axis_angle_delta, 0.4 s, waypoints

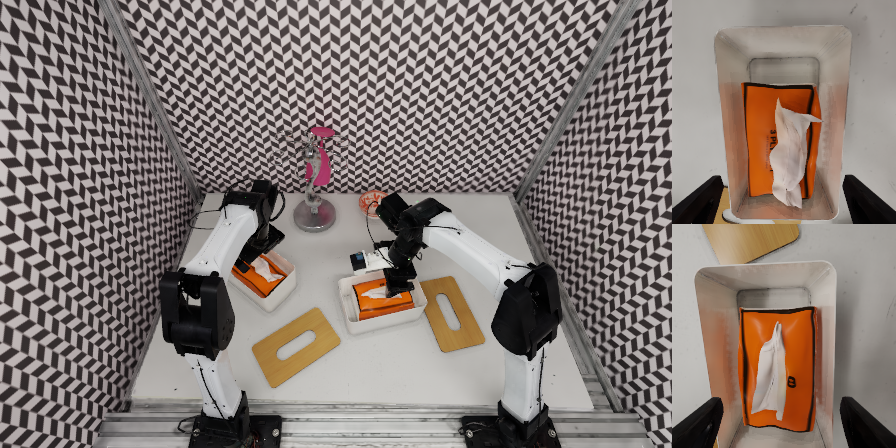R 316 -42 145, -5 27 -96, 98 19 1, 87. L 383 292 148, 15 22 -96, 78 -62 -2, 90. Camera -118 69 890, 63 1 -77, 0 -100 -1

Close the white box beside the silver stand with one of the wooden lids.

right position: -0.5 -0.4 0.3; rotation: -0.67 0.74 0.00 1.1; gripper: 8.6
left position: -0.2 0.0 0.4; rotation: -0.44 0.75 0.48 0.4; gripper: 9.0
